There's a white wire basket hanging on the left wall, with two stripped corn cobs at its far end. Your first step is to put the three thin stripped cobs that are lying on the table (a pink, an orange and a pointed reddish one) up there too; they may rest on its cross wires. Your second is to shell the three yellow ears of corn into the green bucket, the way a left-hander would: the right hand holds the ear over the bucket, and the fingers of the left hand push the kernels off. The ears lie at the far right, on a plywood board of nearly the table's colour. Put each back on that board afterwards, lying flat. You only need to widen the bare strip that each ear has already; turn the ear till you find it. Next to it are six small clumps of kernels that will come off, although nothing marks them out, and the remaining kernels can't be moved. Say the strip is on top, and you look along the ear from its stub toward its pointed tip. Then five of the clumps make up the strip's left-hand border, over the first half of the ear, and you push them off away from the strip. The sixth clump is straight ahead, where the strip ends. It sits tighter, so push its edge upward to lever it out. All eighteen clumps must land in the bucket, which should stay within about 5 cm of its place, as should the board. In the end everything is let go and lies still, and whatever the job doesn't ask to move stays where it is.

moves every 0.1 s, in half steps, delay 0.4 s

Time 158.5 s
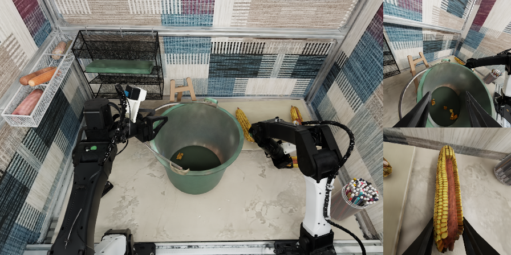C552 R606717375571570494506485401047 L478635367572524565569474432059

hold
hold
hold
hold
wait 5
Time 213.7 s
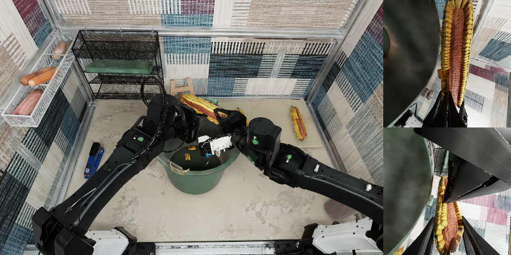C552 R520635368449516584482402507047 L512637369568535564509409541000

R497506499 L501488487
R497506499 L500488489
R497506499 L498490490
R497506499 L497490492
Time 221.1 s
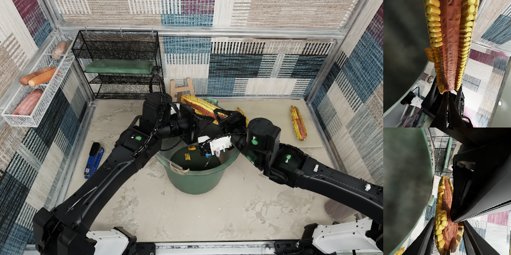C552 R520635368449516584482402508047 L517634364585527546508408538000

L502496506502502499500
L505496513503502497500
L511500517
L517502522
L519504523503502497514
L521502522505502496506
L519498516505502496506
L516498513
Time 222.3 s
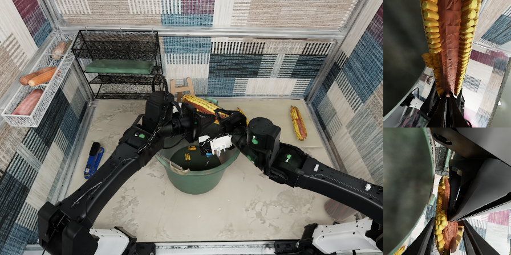C552 R521636369450517585481402509047 L518635366585526546508408538007

R495498498 L509500512
R494498496 L505500509
R492498495 L504500505499500503511
R489498493500494500490 L501500504494502507511
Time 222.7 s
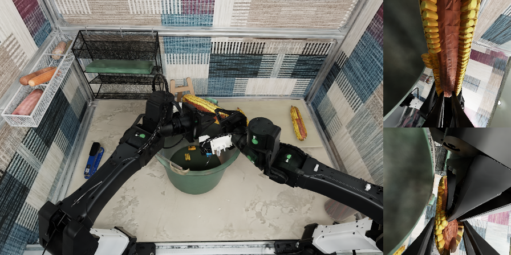C552 R521636369450517585482402509047 L518635366585526546507408538013

R488498492500494500490 L501500502486504514511
R483498489500490500490 L498500501480506522506
R480500486500488500490 L494502496476508528500
R477504483499486498490 L493506492474508529500
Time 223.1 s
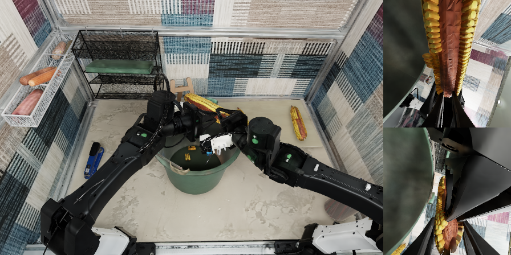C552 R522636370452517586481402509047 L519635367586525545507408537015

R474508482499484496490 L492512490473508531500
R472514481496484495490 L490516489471510532500
R472514481496484495490 L487518488474508529506
R470514481496484495490 L484518485479508523506
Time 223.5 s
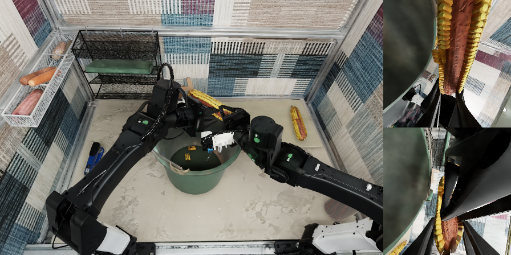C552 R524634371455514588484402508047 L521633368584537539517413547025

R469514480496482495490 L475514479492504512500
R470514481498484494490 L470510477501500502500
R472514483498486494490 L470506477504498499500
R479508489499490496490 L473498480510496492495
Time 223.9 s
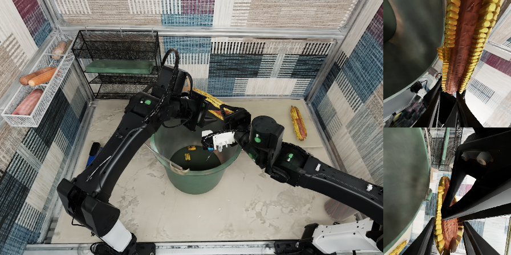C552 R525633371455514588485401508047 L520633367580552530530423556029

R491502499 L481490488515496488495
R500502504 L484486491517496483500
R505500509 L485482493519496482500
R509500512502506499490 L487482494515496484500
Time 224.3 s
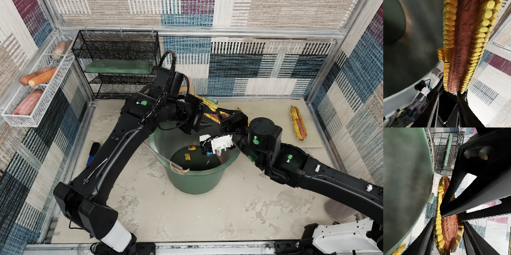C552 R522635369451516586482402508047 L517634364578555528532425558031

R511500513502508499490 L487478494521494477484
R514498514500510500490 L487474494529492470484
R514498514501510502490 L486476490523494475492
R516496513501510502490 L489468493517496483500
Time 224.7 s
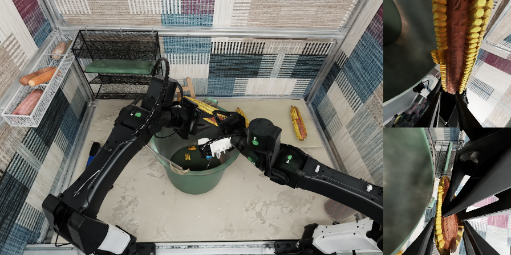C552 R519635367446517582481402508047 L515635363581549533527420553026

R515494512501510502490 L493466498513498489500
R514494510501508502490 L492482495506498493500
R512494508501508502490 L488492492
R507494506 L488498490
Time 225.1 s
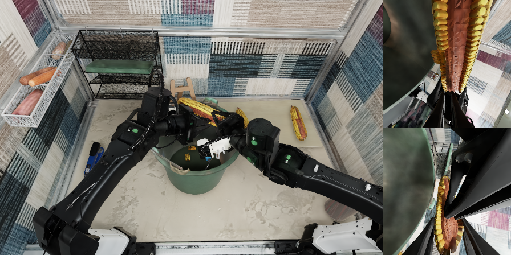C552 R519636367445518582480402508047 L514635362584536541516412545011

R506494504 L490500489
R503494501 L495502491
R501494502 L498506494
R500496500 L499506498
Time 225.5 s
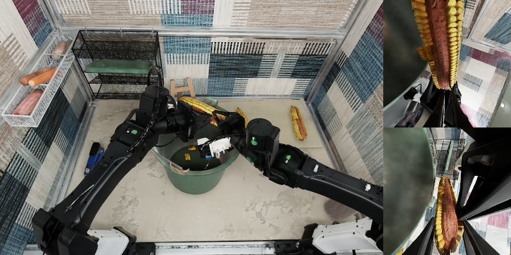C552 R520636368447517583480402508047 L515632363585531543512410541011

L499506498
L499504498
L501504497
L501504497
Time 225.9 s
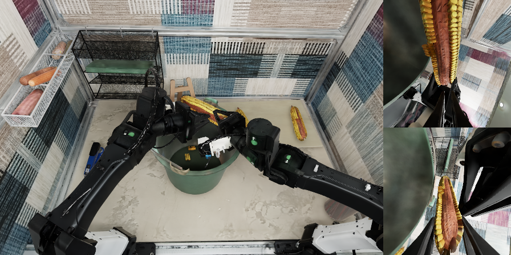C552 R520636368448517584481402508047 L513631362585530544511409541011

L500504500
hold
hold
hold
hold
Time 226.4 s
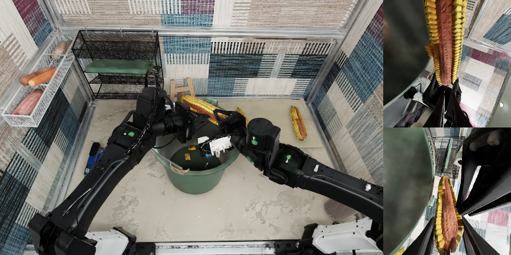C552 R520635368448517584481402508047 L513631362585531543512410541011

L490508512503496501500
L479516523504490500500
L471522530507486502500
L468518533511484500500
L466506534516482498500
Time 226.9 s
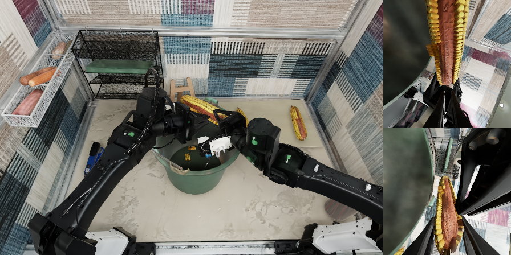C552 R520635368448517584481402508047 L513631362585531543512410542011

L465498537519482499500
L465498538521480499490
L466498540522480501490
L481498535519486499500
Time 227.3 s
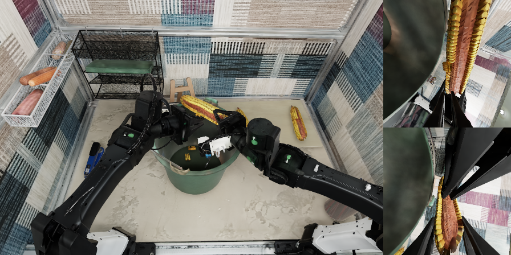C552 R520635368448517584481402508047 L509638366581534547511411545011

L498492529517490500500
L509490524515494499500
L515498524513496500500
L517510523509496501500
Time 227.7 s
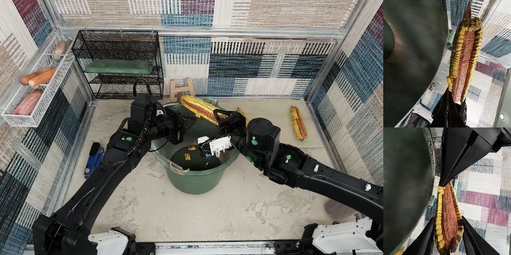C552 R520635368448517584481402508047 L504642370577532555507410543000

L519516523507498502500
L518514519506498500500
L515512518506496500500
L514512514506496500500
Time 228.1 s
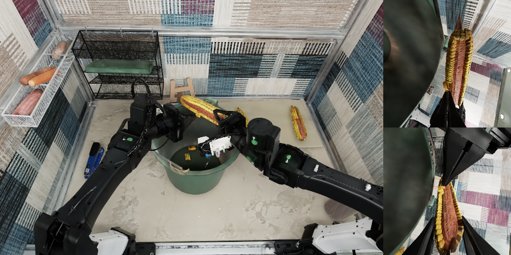C552 R520635368448517584481402508047 L504641373576529558506408539000

L513514512504496500500
L512518508
L511522507
L505522502
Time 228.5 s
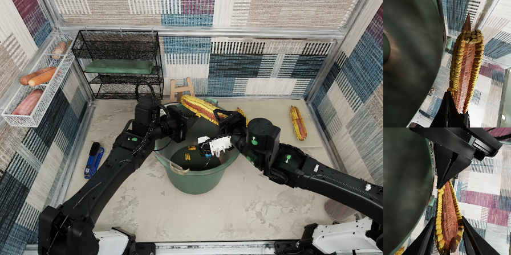C552 R520635368449517584481402508047 L506644374576529558506408538000

L500512500
L492498495
L484486487506498498500
L479468482508498497500
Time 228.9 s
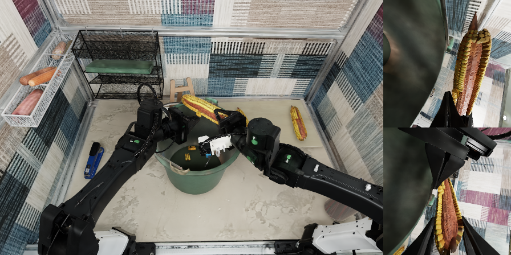C552 R521635368449517585481402508047 L506647374576529558506408538000

L474460482508498499500
L475460486
L481458488
L489460493
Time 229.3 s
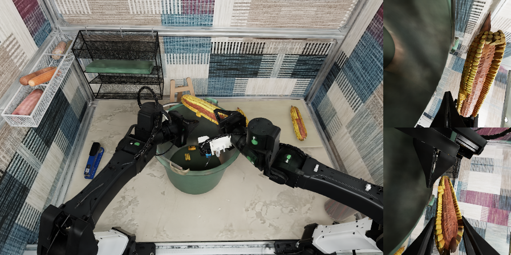C552 R520635368449517584481402508047 L506648373575530558506408539000

L496464495506502500500
L500472494506502500500
L500476496506502500500
L501474497508502499500
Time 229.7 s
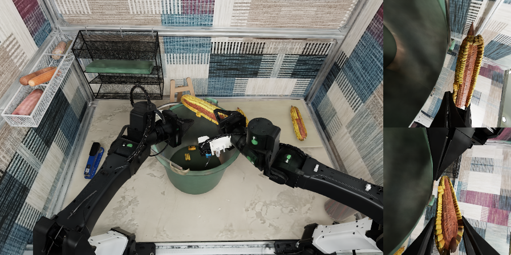C552 R520635368449517584481402508047 L502645371574530559505408540000

L499472498508502499500
L499474498508500499500
L499480498506500500500
L500490500
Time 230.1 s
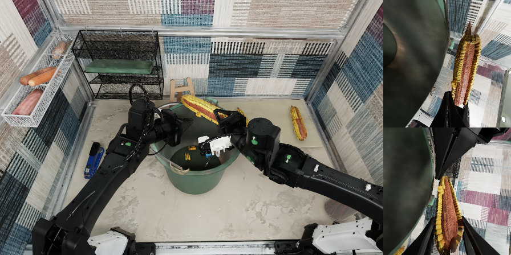C552 R520635368449517584481402508047 L501644371575531559506409540000

hold
L501504502
L501506502
L501506502
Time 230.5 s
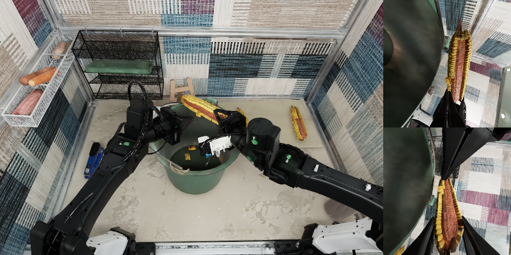C552 R520635368449517584481402508047 L501641370575528559506407537000

L501504502
L501504502
L501504502
L501504502
L501504502
L501504502
L501504502
L501504502
L501504502
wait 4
L503496508498502501500
L506490515
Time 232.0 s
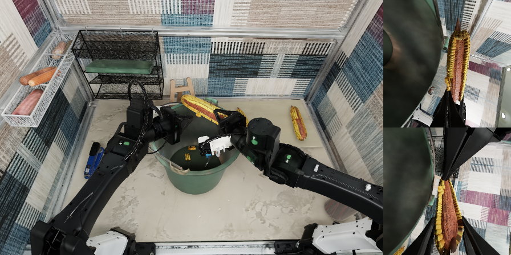C552 R520635368449517584481402508047 L501641371575528559506407537000

L509486518
L510484515
L507488508
L507494508
L510500509
L507500508
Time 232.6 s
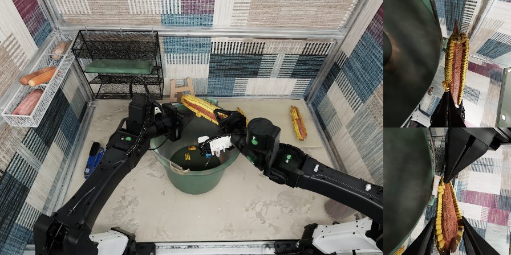C552 R520635368449517584481402508047 L502640373575529559506408538000

L509496507
L507492508
L507488506
L504486505
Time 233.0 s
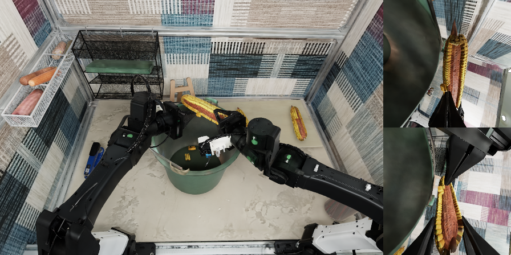C552 R520635368449517584481402508047 L503640375575530558507408539000

L501484504
L501484504
L501484504
L501484504
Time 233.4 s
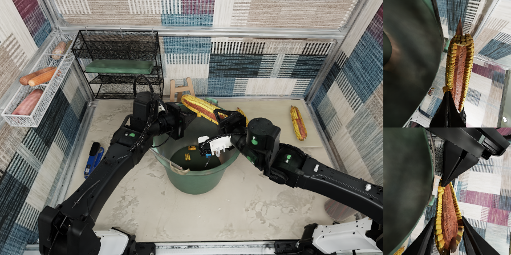C552 R520635368449517584481402508047 L504642375575532558507409540000

L501488504
L503492501
hold
hold
hold
